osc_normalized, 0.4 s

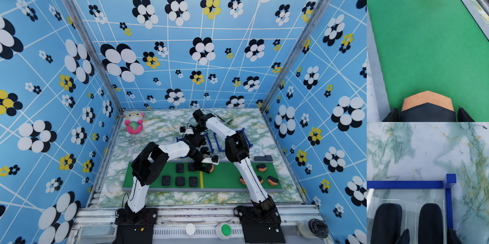R 443 41 30, -12 63 -77, 98 18 0, 39. L 235 -79 53, -26 -64 -72, -93 37 1, 63. Camera -112 64 893, 63 0 -77, -1 -100 -1

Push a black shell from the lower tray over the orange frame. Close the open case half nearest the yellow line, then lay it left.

[-0.002, -0.001, -0.006, 0.000, 0.000, 0.000, 0.19, 0.001, -0.001, 0.002, 0.000, 0.000, 0.000, -0.36]
